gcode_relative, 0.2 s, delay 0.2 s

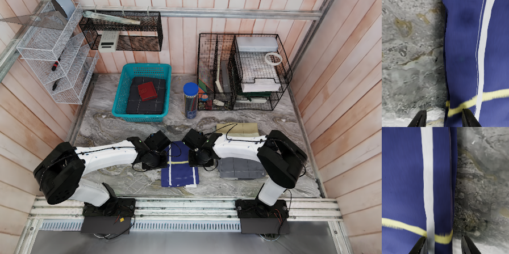R 190 -42 26, 16 20 -97, 7 -98 -19, 33. L 179 114 30, 19 -17 -97, 8 -98 19, 34. Camera -182 -14 909, 53 0 -85, 1 -100 1

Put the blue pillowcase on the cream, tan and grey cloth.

T1 G91 G1 X-0.7 Y0.3 Z-2.4 A-0.1 B0.1 C0.0 S30.0
T2 G91 G1 X-0.4 Y0.0 Z-3.2 A0.0 B0.2 C-0.1 S30.3
